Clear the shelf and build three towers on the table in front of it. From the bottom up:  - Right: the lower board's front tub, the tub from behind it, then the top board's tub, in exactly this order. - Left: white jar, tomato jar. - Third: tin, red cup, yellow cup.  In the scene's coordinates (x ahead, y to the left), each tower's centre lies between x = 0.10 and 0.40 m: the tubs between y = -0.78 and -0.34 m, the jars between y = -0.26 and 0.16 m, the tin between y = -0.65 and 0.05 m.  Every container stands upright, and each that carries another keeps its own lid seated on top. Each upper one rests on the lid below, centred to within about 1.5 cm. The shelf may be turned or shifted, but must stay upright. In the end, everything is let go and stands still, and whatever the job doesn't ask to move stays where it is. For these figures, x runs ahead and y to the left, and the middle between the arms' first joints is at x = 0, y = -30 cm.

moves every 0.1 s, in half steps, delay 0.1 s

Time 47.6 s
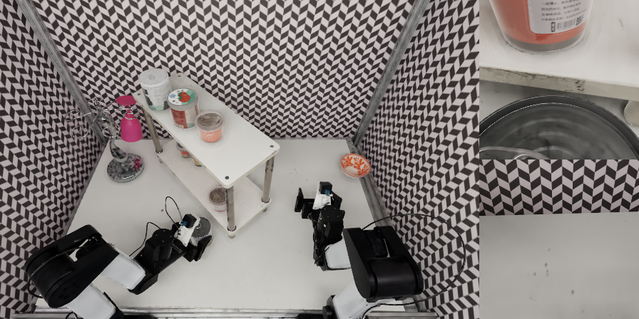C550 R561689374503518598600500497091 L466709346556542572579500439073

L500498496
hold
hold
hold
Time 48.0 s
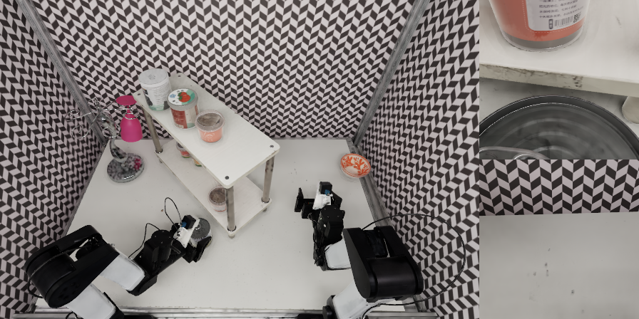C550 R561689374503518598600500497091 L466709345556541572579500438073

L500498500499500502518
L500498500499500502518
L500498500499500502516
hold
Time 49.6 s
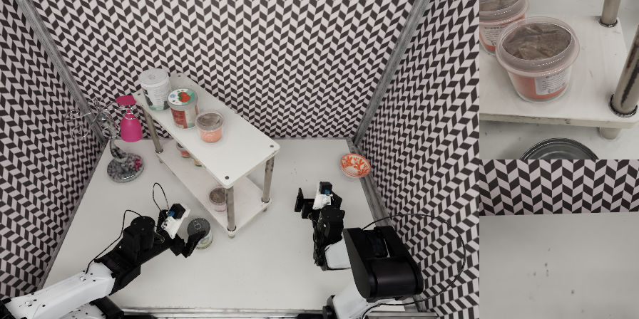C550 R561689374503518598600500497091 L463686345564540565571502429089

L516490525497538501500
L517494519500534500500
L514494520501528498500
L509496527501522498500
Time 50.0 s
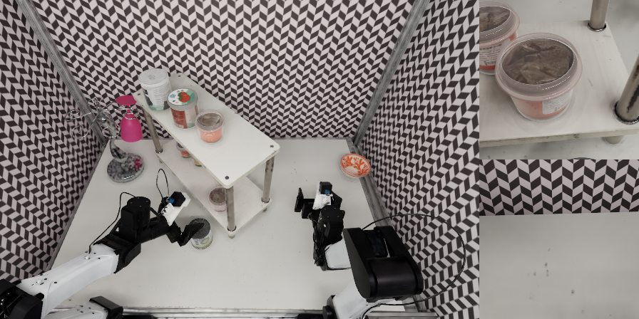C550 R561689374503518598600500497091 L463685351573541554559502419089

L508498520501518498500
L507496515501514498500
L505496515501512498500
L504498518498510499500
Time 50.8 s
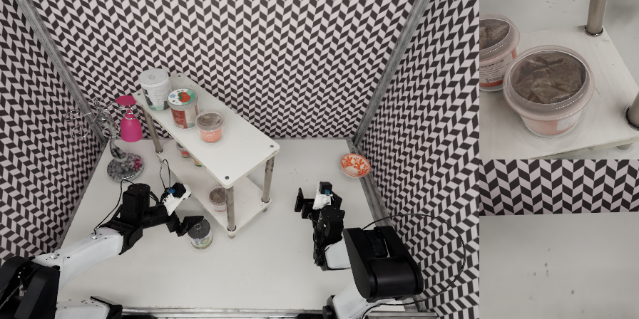C550 R561689374503518598600500497091 L463685356577541549553502415089

L500502511
L502500507
L502500507
L502500507
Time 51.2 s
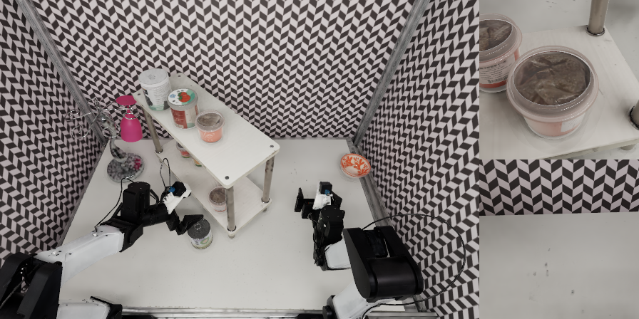C550 R561689374503518598600500497091 L463685356577541548552502415089

L502500507
L500500504
hold
hold
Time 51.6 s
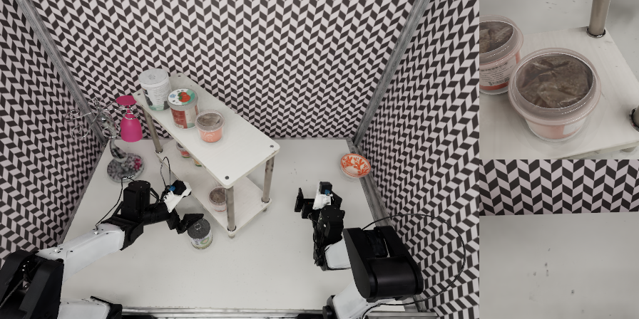C550 R561689374503518598600500497091 L463685357578541548552502414089

hold
L507500511503498499500
L513500522505494498500
L535514532505494498500
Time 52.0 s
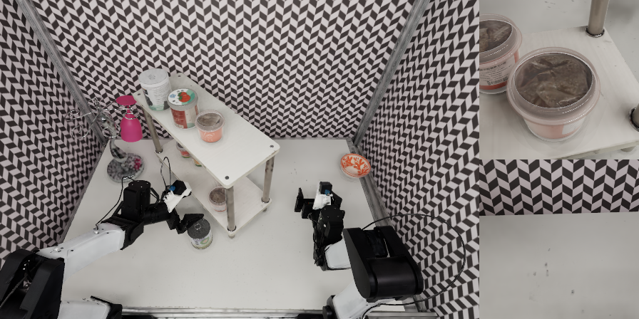C550 R561689374503518598600500497091 L464686358578541547552501414089

L553522541505494498500
L547514534505496498500
L544506536505494498500
L542496537505492498500
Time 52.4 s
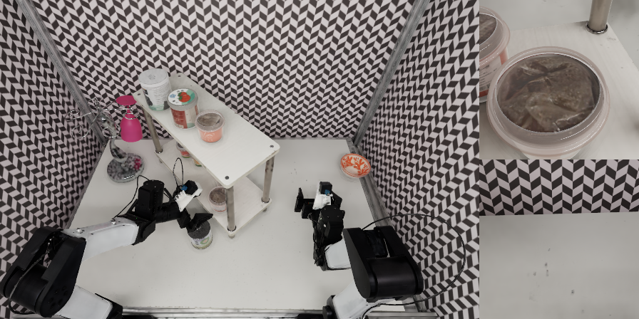C550 R561689374503518598600500497091 L471691361578543546551500414089

L546500538505494498500
L539504527503494499500
L528506523501494498500
L525500520501494498500
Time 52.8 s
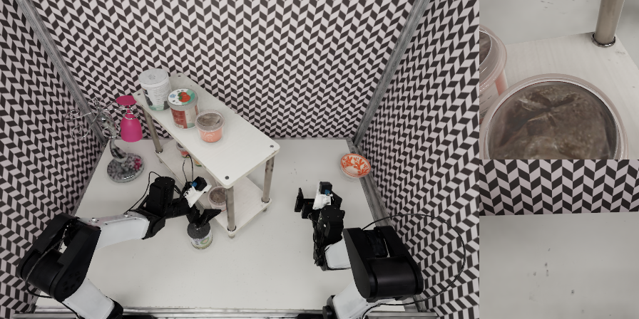C550 R561689374503518598600500497091 L477693365578543546550501414089

L523498519503494497500
L522500516503494497500
L520502514
L517500513
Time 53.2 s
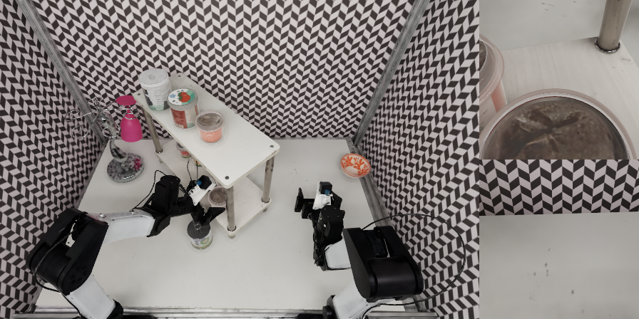C550 R561689374503518598600500497091 L480694368578542546551501414089

L517498513501496498500
L517498513
L515498512
L511502506
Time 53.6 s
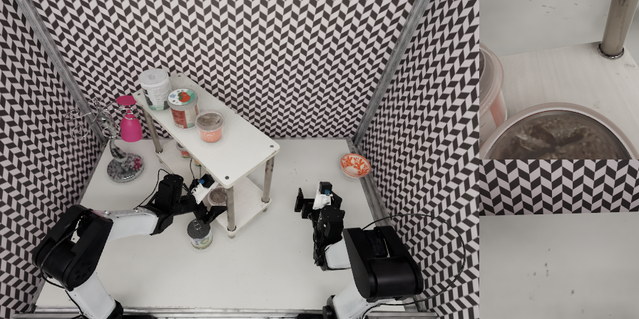C550 R561689374503518598600500497091 L482694369578542546551501414089

L506500502
L506500502
L506500502
L506498502
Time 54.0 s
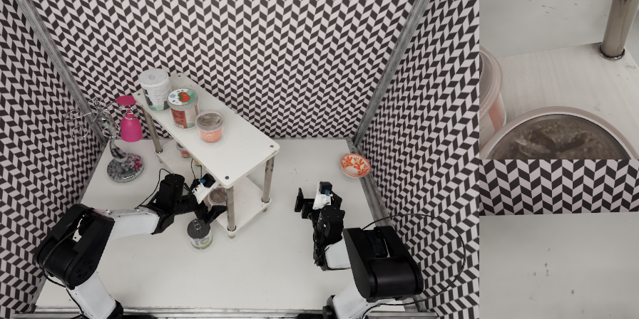C550 R561689374503518598600500497091 L482694369578542547551501414089

L504500501
hold
hold
hold
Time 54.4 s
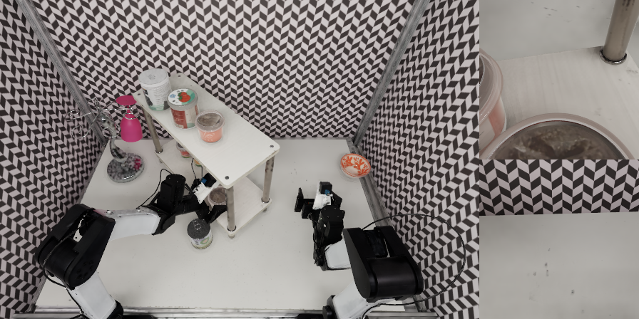C550 R561689374503518598600500497091 L483693370577541548552501415089

hold
L499504497
L499504497
L499504497
L499502497499502502460
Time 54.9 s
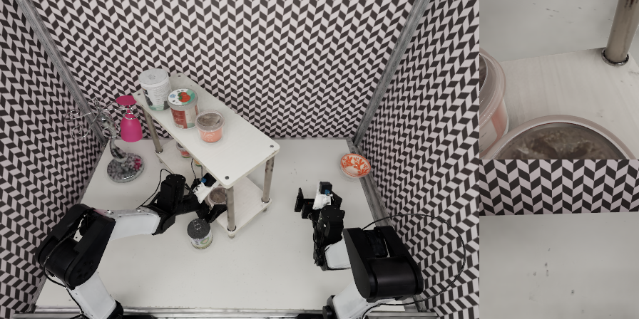C550 R561689374503518598600500497091 L483693370577541548552501415089

L499502497499502502460
L499504497499502502460
L499502497499502502460
L499504497499500502460
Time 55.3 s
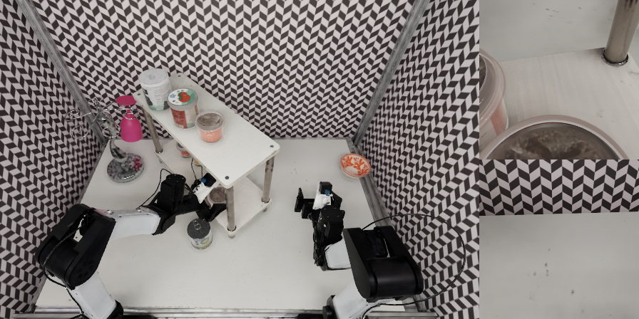C550 R561689374503518598600500497091 L483693370577541548552501415080

L493502491495502502490
L487500483492502505490
L474480471490500505490
L462458458490498505490
L453448442495492502490
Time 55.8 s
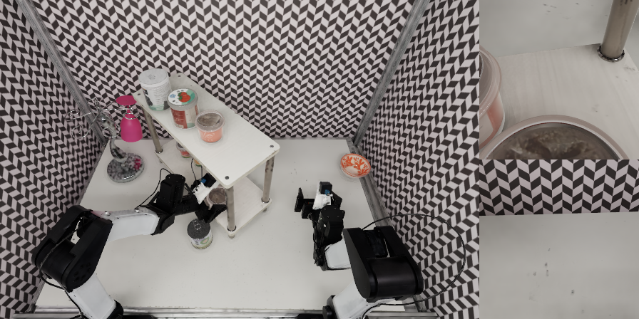C550 R561689374503518598600500497091 L481693367576545546552498415080

L452440433503488499490
L459448438503486497490
L470462436503486497490
L481470429503488497490
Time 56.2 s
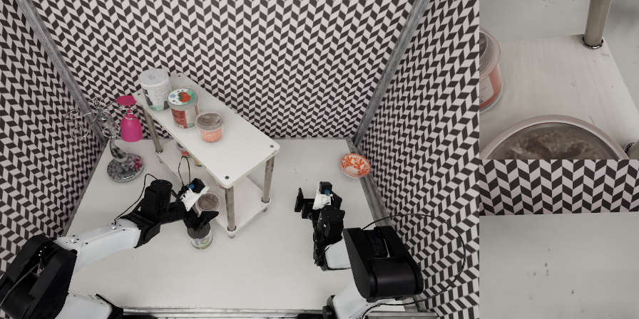C550 R561689374503518598600500497091 L474685355574545550557500418081

L488478428503490497490
L503476429507494494490
L516476433509496493490
L523480438507498492490
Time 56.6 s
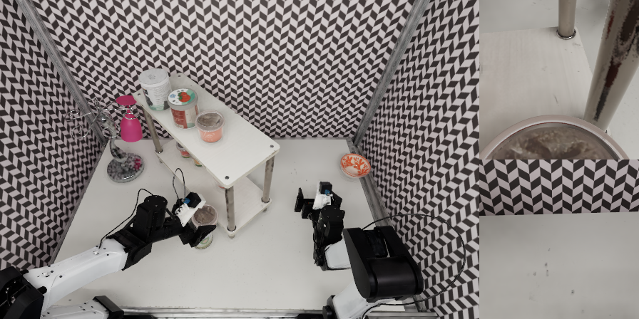C550 R561689374503518598600500497091 L475684342574544550556501417081

L535482447508500490490
L546482455509500488490
L554484458509502486490
L562486463510502484490
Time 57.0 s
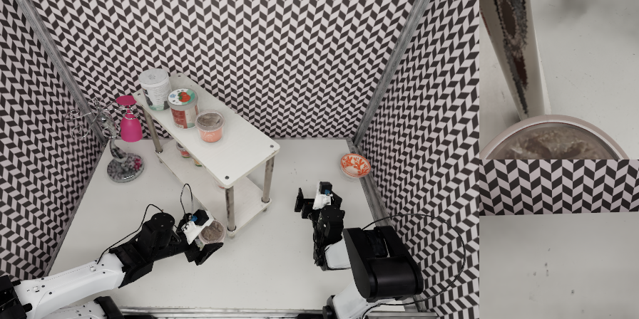C550 R561689374503518598600500497091 L483686331578544545550501413081

L564494470510502484490
L567498474508502484490
L564502477508502484490
L565502479509500482490
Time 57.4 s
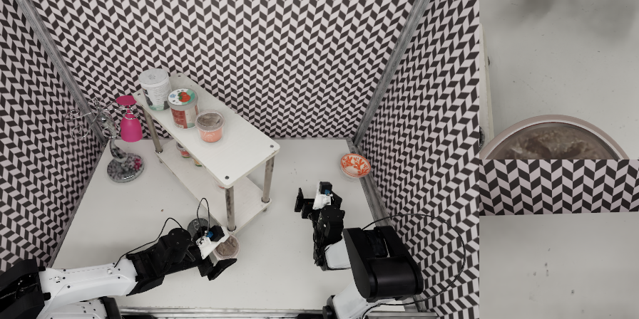C550 R561689374503518598600500497091 L494693322581544538542501409081

L565506479509500482490
L557514483507500481490
L547516489507498481490
L537510497507496481490
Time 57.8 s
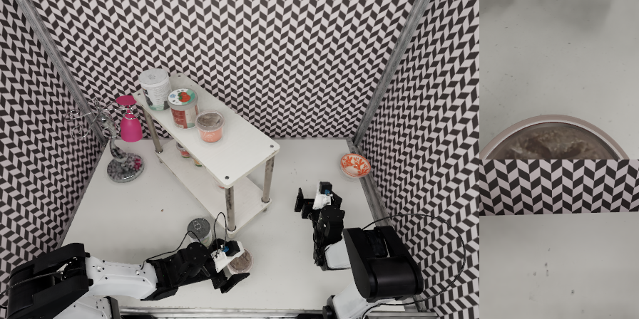C550 R561689374503518598600500497091 L502701317582545535539501408081

L526488503508494479490
L518482509507494481490
L511482510507494481490
L507496509503496486490
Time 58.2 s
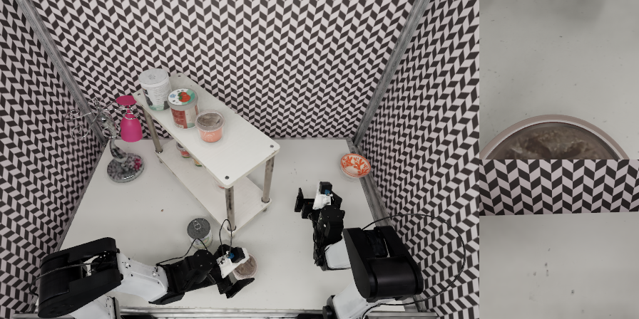C550 R561689374503518598600500497091 L504706316583543535539501408081

L504502506502496488490
L504496506502496488490
L504490508502496488490
L504488508502496488490
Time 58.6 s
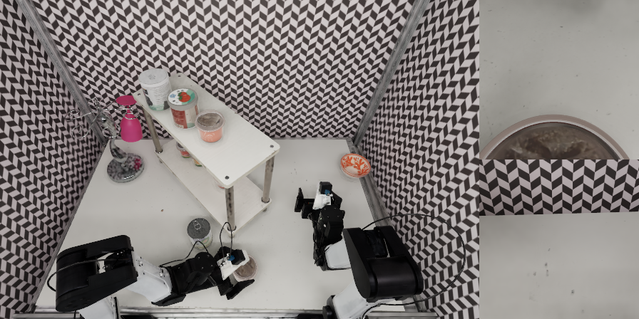C550 R561689374503518598600500497091 L504709316583544535539501408081

L504490506503496491490
L500496504502496494490
L498496506500496494490
L499496504500496496490
